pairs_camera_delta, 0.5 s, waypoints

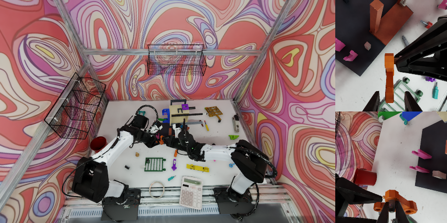R -21 168 842, -78 -14 61, 54 35 76, 7. L -70 183 829, 54 39 75, 65 37 -66, 31. Camera 890, 1 -64 -77

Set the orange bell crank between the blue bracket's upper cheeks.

R: position x=+0 y=+0 z=+0 grip=-7 | L: position x=+7 y=+3 z=+13 rotation rx=+0.3 ry=-0.3 rz=-0.3 grip=+1
